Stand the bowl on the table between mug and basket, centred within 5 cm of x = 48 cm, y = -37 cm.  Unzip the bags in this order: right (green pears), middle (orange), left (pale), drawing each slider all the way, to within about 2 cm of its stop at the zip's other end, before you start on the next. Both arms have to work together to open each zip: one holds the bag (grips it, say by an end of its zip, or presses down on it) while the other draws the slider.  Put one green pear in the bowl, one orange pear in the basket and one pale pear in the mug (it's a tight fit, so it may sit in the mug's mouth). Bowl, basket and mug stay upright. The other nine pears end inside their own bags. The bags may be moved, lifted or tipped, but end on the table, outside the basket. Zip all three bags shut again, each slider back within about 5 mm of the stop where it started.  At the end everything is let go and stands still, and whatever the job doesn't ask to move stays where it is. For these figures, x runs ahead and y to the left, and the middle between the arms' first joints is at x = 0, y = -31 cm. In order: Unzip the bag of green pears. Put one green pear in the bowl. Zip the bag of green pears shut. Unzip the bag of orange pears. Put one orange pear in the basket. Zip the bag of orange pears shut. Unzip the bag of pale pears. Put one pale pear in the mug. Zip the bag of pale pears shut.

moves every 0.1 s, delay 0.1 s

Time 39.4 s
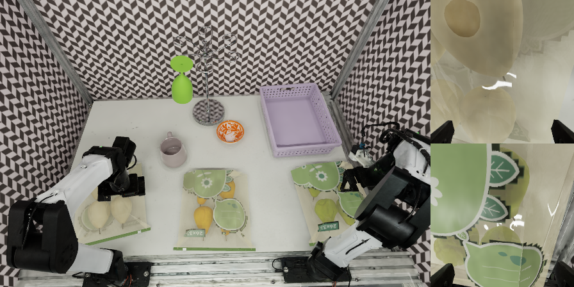C557 R611692331485599498598516512095 L416700330482598497596518522094

L461515507500519497500
L462515508500520497500
L467514508500519496500
L472514508499518496500
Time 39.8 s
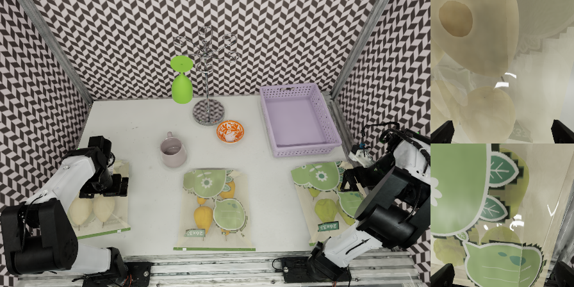C557 R611692331485599498598516512095 L402700331480598500597520511094

L485514506499514495500
L495514505499510495500
L504503503500507494500
L507492503500505494500
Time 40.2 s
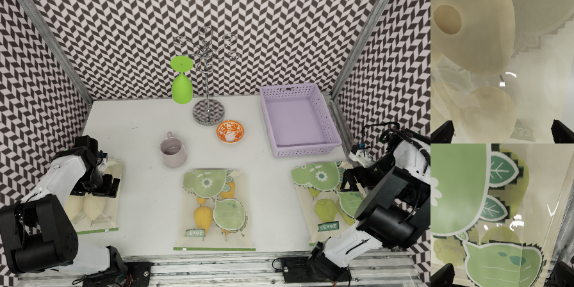C557 R611692331485599498598516512095 L395701332478598500598522501094

L514481509501507493500
L520471514503509494500
L537472526505516493500
L553476534507523492500
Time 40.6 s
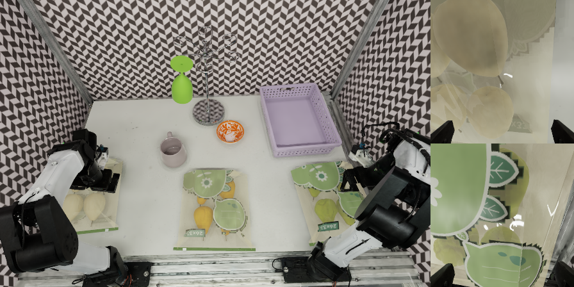C557 R611692331485599498598516512095 L397694336481598503598519495094

L568481538508528491500
L574485539509530490500
L580488535509531489500
L583488532510531489500
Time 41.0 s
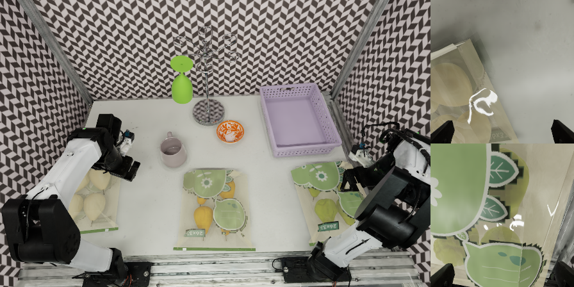C557 R611692331485599498598516512095 L418687348489598515594515469094

L587489527510531488500
L590490523509530488500
L591492515507530488500
L592494509505530488500
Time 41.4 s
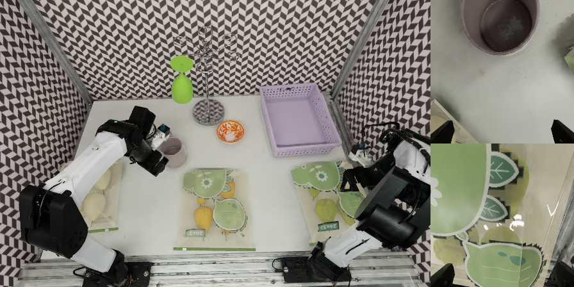C557 R611692331485599498598516512095 L444684355503597523580512441094

L592496501504529488500
L592496495503529488500
L591498486503529488500
L591499480502529488500
